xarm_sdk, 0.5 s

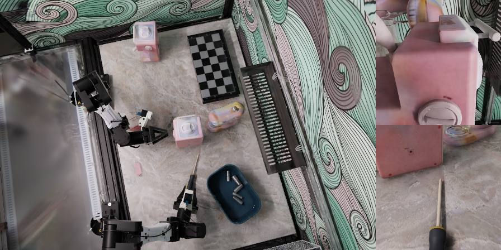R 355 -198 84, 32 88 -34, 94 -35 -1, 39. L 281 44 153, 100 3 -1, 1 -6 100, 65. Camera 343 -236 1417, 3 23 -97, 99 -13 0
right.set_servo_cartesian([355.4, -198.5, 84.0, -177.6, -70.1, 67.4])
right.set_gripper_position(355)
left.set_servo_cartesian([281.0, 44.4, 153.1, 90.6, -3.3, 91.9])
left.set_gripper_position(600)

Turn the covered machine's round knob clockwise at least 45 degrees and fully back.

right.set_servo_cartesian([355.4, -198.5, 83.7, -177.7, -70.1, 67.5])
right.set_gripper_position(366)
left.set_servo_cartesian([301.5, 39.8, 150.8, 90.9, -2.8, 90.4])
left.set_gripper_position(590)
